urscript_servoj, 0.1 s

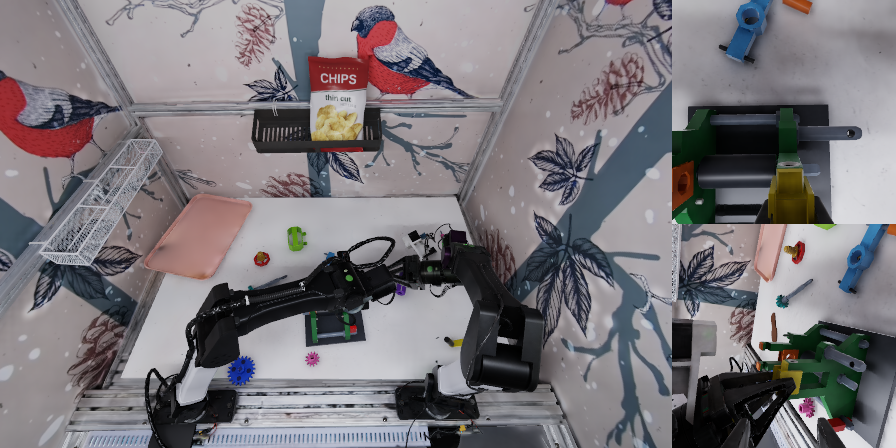R joints -11 85 57 -58 -68 -11, 273 -195 195, 19 91 -37, 18 -40 -90, 33. L joints -68 121 110 -68 -26 -70, 237 -81 140, 47 3 -88, 7 -100 0, 20. Camera -127 -58 881, 64 0 -77, -1 -100 -1
servoj([-0.1896, 1.4792, 0.9941, -1.0138, -1.1806, -0.1889]) # right
rq_move(168) # right
servoj([-1.1801, 2.1191, 1.9151, -1.1952, -0.4570, -1.2158]) # left
rq_move(201) # left

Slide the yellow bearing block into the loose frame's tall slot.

rq_move(166) # right
servoj([-1.1888, 2.1263, 1.8933, -1.1797, -0.4673, -1.2404]) # left
rq_move(255) # left
